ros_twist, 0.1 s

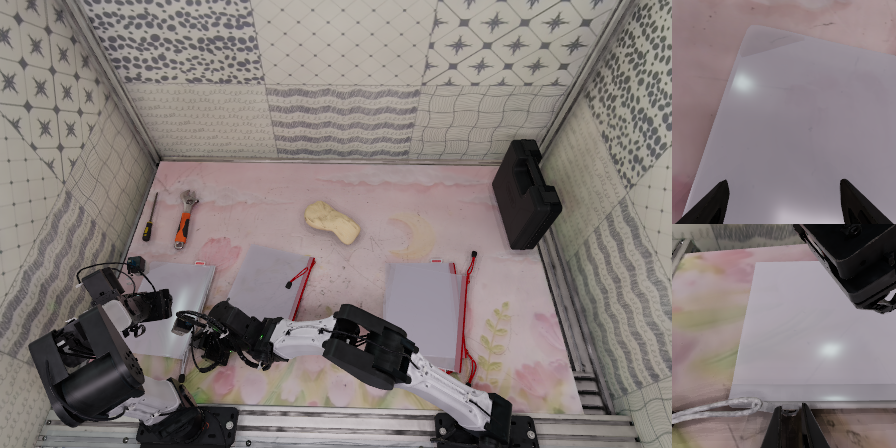R 172 329 13, 8 85 -52, 99 -10 -1, 11. L 266 453 18, 53 8 -84, 17 -99 1, 74. Camera -122 -17 946, 56 3 -83, 3 -100 -1

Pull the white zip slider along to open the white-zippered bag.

right_twist: {linear: {x: 0.126, y: -0.015, z: 0.000}, angular: {x: 0.00, y: 0.00, z: 0.00}}
right_gripper: {position: 0.006}
left_twist: {linear: {x: 0.000, y: 0.000, z: 0.000}, angular: {x: 0.01, y: -0.02, z: 0.00}}
left_gripper: {position: 0.074}
